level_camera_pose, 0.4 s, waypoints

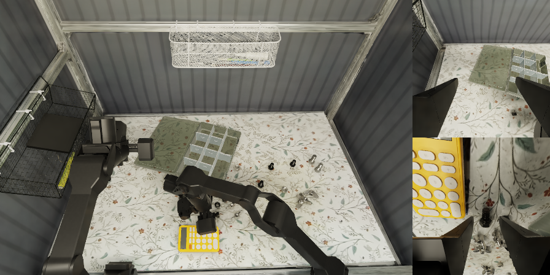R 12 845 344, 28 96 3, -11 0 99, 38. L -242 595 459, 0 65 76, 100 -1 1, 86. Camera 887, 0 77 63, 100 0 0
R503711336528596503489500599038 L439649365500565576600499501086

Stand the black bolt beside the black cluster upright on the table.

R504715336530595507479500598023
